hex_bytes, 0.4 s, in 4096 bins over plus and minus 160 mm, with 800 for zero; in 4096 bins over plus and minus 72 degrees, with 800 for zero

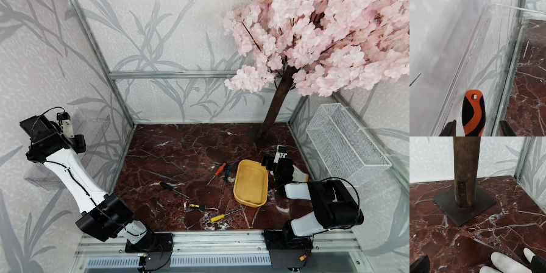R 383 774 511, 19 30 93, 98 -3 -19, 94. L -520 527 407, -41 68 61, 91 23 35, 39. Camera 886, 0 77 64, 100 0 0

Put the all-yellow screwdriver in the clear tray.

80080080080080080001379584B7EC7D37BC7FD963
